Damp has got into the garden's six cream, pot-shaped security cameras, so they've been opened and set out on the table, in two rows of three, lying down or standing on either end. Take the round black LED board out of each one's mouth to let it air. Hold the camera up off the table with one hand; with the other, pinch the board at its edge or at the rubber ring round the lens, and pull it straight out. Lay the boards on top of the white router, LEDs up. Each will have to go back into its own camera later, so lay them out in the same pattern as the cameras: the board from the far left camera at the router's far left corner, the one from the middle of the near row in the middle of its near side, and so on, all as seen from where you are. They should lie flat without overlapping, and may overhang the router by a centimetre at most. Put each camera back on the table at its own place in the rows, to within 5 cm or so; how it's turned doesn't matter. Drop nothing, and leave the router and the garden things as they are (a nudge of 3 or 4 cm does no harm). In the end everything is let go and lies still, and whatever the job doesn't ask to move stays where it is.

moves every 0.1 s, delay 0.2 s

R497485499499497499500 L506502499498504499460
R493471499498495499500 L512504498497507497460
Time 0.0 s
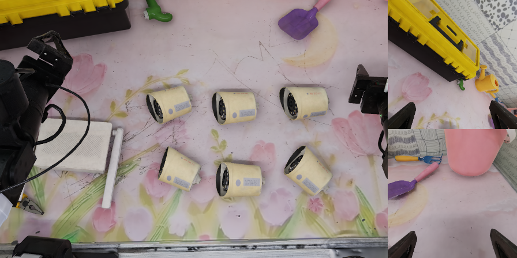C570 R579696348509542590600499490093 L424657339490543590568437538093

R491461500499493498500 L515506497496509497464
R483468501498487497500 L519506496494512496485
R476490497493481495500 L522507495493514495492
R469508493489476493500 L525507495492516494500
R466508492490473492500 L527504495493517494500
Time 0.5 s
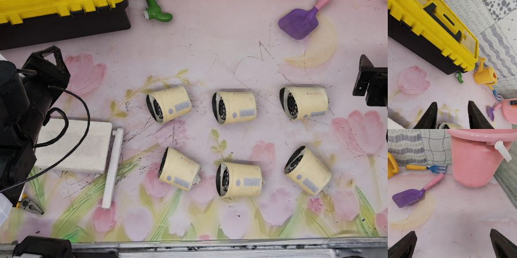C570 R576685348502542591600497500093 L429660337501549587568436535039

R464500494493472493500 L528503495493518494500
R462495496495471493500 L527503495493518494500
R461493496495471493500 L527503495493518494500
R461494495495470493500 L527503495493518494500
R461496493494470493500 L527502494494518494500
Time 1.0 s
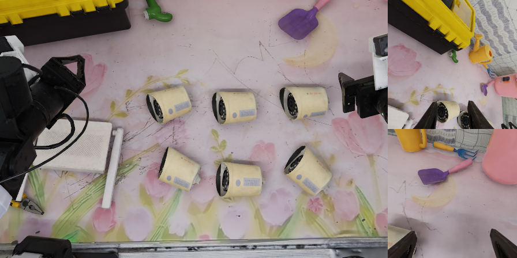C570 R565689345479554581595491531093 L438664335523557579569433528039

R462500491493470493500 L527502494494518493500
R462504490492470494500 L527502494494518493500
R462506488491471494500 L527501494494518493500
R463505488491471494500 L528500494494518493500
R463504487491470494500 L528500493495519493500
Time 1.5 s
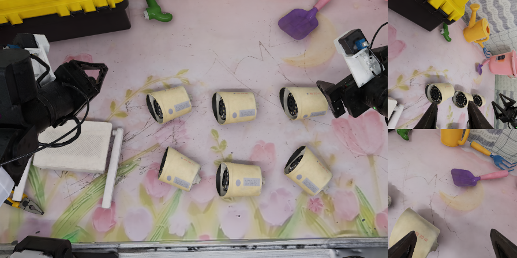C570 R552689344459562566578487561093 L448668333543562566568430522039

R464504487491470494500 L528500493495519493500
R464504485491471494500 L529501492494519493500
R464505483491471494500 L530501492494519493500
R465504482491471494500 L530500492494520493500
R467505482490471494500 L529501491494519492500
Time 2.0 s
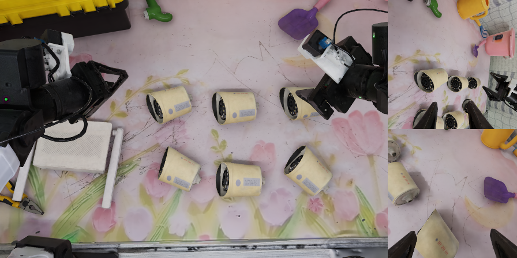C570 R539690342446572544552487584093 L456671331559563550565426516039

R467505482490471494500 L529501491494519492500
R469505481490472495500 L528500491495518492500
R473504480490475495500 L525499492496517493500
R479503480490479496500 L521497493497515494500
R486502483492485498500 L514495494498511495500
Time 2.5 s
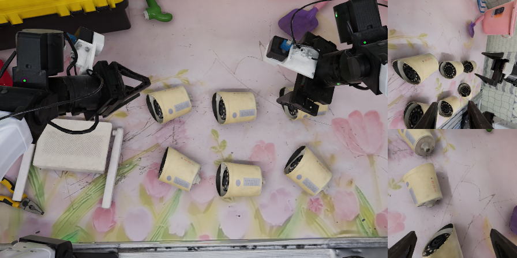C570 R528691341442579520522491597093 L466674329572561531562422510039

R489501484492488499500 L512495494498509496500
R489501485493489499500 L511496494498508496500
R487500487493489499500 L512497495498508496500
R486500487494489500500 L512498496498508496500
R487500488493489500500 L512498496498508496500
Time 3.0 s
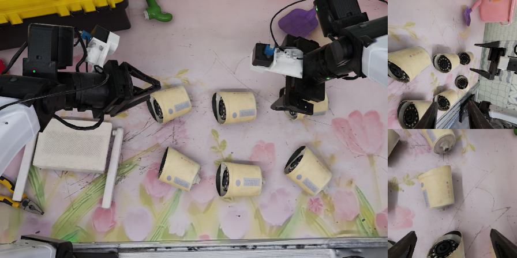C570 R524692339444583508507495600093 L469675328577560523560420507039

R487500488493489500500 L512497496498508496500
R489500489494491500500 L510496496498507496500
R492499488494494501500 L507495497499505497500
R495499488494496501500 L505494497499504498500
R496498490495497501500 L504495498500503498500
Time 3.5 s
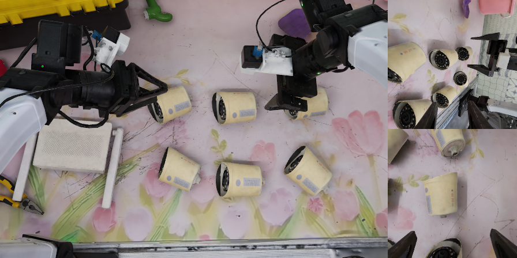C570 R520692338445584502498497600093 L472676328580558517558419506039

R495498492496497502500 L504495498500503498500
R495499492496498502500 L504496498500503498500
R496499493496498501500 L504496498500503498500
R497499495497499501500 L503497499
R498499497 L501499499
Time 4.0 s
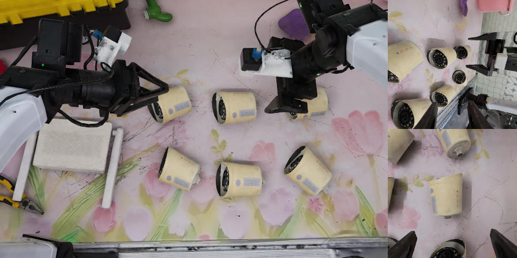C570 R520692336445583498496499600093 L473675327581557515557418504039

hold
hold
hold
hold
R491512499500499500500
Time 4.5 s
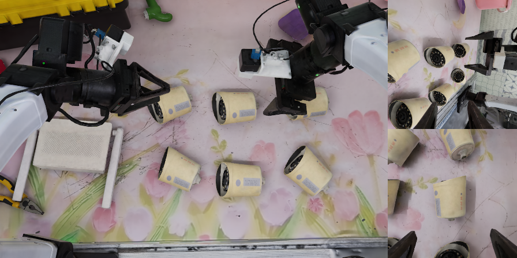C570 R519692336444583497495501600093 L473674327581556514556417504039

R481523497500498500500
R475531495500497499500
R481529496
R487525499
R492522503
R492522503501503499500
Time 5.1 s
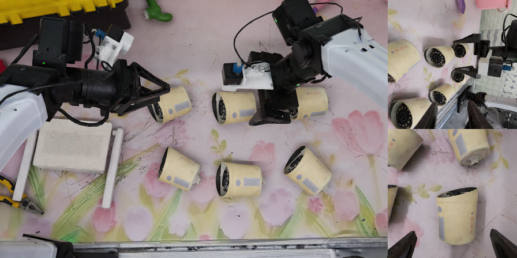C570 R511699333444583492490502599093 L473674327581556514556417504039

R493522502
R495520501
R497517502
R498515502501502498500
R498515501501502498500
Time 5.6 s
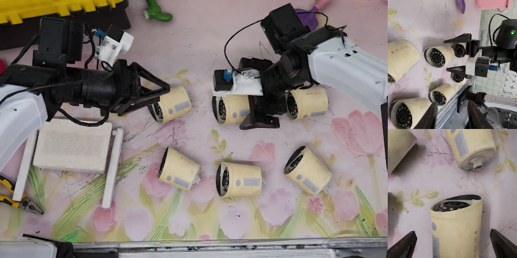C570 R507705333444582493490502599093 L473674327581556514556417504039

R499516500500502498500
R499516500500502497500
R501514500500503497500
R503511500500503497500
R504509501500503497500
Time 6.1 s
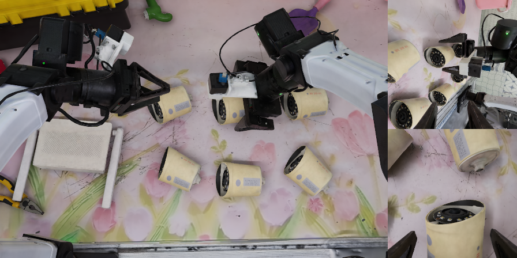C570 R505707333443582493489501599093 L473674327581556514556417504039

R505508501500502497500
R505508501500502497500
R505508501500502497500
R505507500500502498500
R504506500
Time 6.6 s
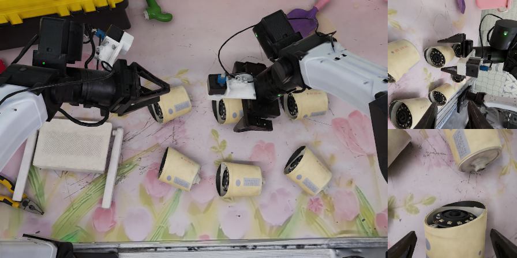C570 R505708333444583494490501600093 L473674327581556514556417504039

R502503500
R501500502
hold
hold
hold
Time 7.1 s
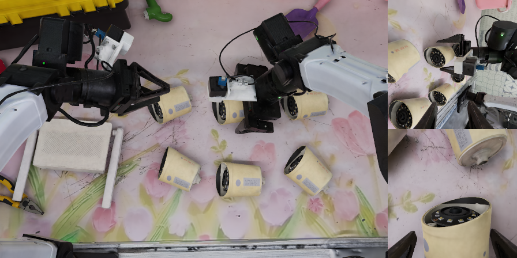C570 R506710333445583494491501600093 L473674327581556514556417504039

R500499500500500500460
R500499500500500500460
R500499500500500500460
R500500500500500500460
R500500500500500500460
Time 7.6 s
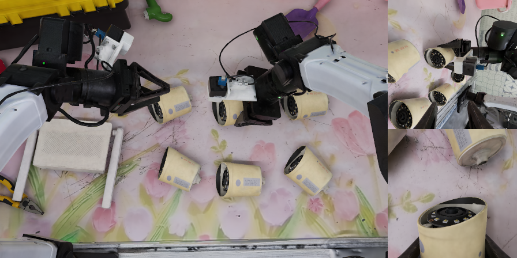C570 R506710333445583494491501600062 L473674327581556514556417504039

R500500500500500500460
R496485499499500502490 L499500500500501500500
R493470498499500503490 L498501499500502500500
R489456498500500505490 L498500499501504500500
R488457501501500506490 L498499498501503500500
R476453497502499513490 L497498498501504499500
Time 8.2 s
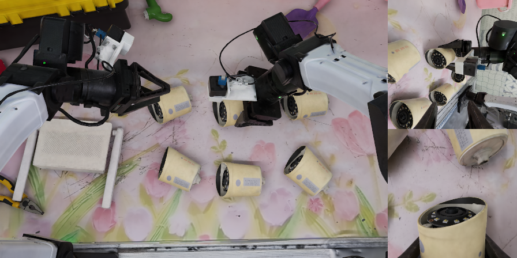C570 R506708332446584492492504600062 L473675327581557513557418503039

R467453494502498517490 L497498496500504499500
R461454491501498520490 L497498496500505499500
R467459494502498518490 L498498496500504499500
R470462496502499517490 L498498496500504498500
R474465496502499516490 L498498496500504498500
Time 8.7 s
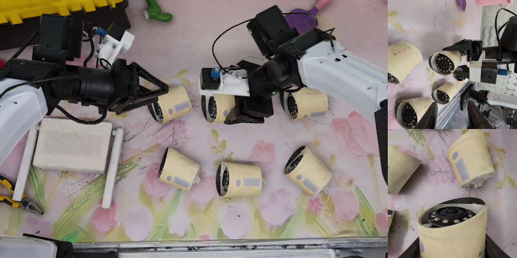C570 R498700330437577492492505600063 L472675327581557511558418500039

R475467495502499515490 L498497496500503498500
R476468494503498514490 L499497496500503498500
R479468496503498513490 L499497496499503498500
R481469497504498512490 L499497497499503498500
R483469497504498512490 L499497498
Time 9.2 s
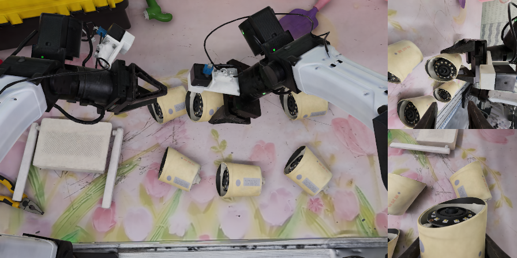C570 R492696330429570491493505600063 L472675326582557509557418497039

R483470496504498511490 L499498497
R484470495503498511490 L500499497
R485471496504498510490
R488473496504497509490
R490474497504497508490
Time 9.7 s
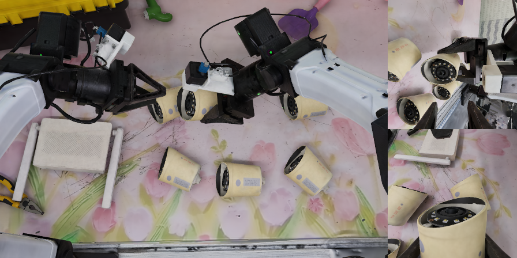C570 R489694329425566491493505600063 L471675326583556507556417497039

R492475497504497508490
R492475498504498507490
R492476498504498507490
R493476498504498507490
R493479498504498506490
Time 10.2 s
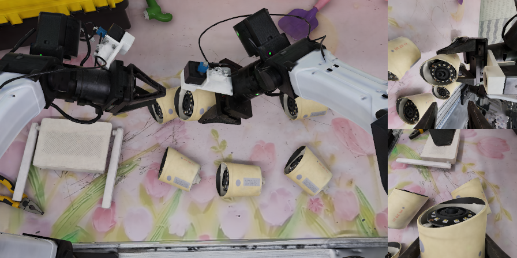C570 R488693329424565491493505600063 L471675326583556507556417497039

R495486498503498504490
R497496499
hold
R501503500
R501503500
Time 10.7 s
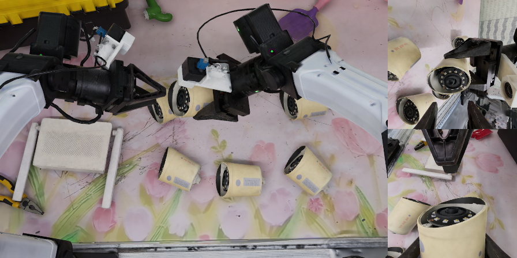C570 R486687328421560492491501600063 L471675326583556507556417497039

R501503500
R501503500
R501503500
R501503500
R501503501
R501502501
R500502501
R500502501
R501502501
R500502501
R500502501
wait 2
L507505501500500500500
L512509502500500499500
L516512502
L514513498
L512514497
L510513497
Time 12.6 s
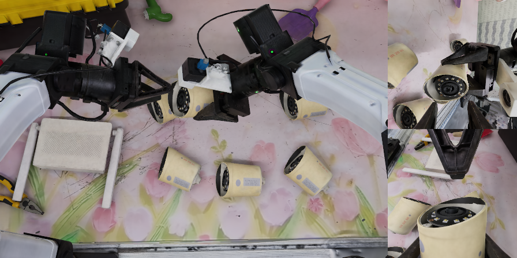C570 R486687328421560492491501600063 L475676328584554508554416496039

L509513497
L509514496
L508514496
L508514496
L506512496
